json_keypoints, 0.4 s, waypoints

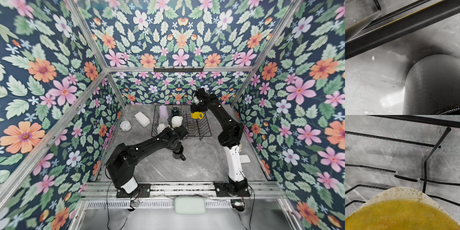R 535 -141 149, 43 7 -90, 17 -99 1, 83. L 241 60 92, 19 -3 -98, -37 -93 -4, 38. Camera -48 64 801, 63 0 -77, -1 -100 0
{"right": {"points": [483.3, -149.1, 257.3, 526.3, -90.4, 148.9, 543.7, -191.7, 149.7]}, "left": {"points": [217.9, 63.4, 209.5, 229.9, 32.9, 90.5, 251.4, 86.5, 92.9]}}

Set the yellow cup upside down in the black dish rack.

{"right": {"points": [481.5, -150.9, 252.3, 529.9, -110.4, 145.6, 540.1, -171.6, 145.1]}, "left": {"points": [216.1, 66.0, 199.5, 227.9, 34.5, 80.6, 249.4, 89.0, 82.8]}}
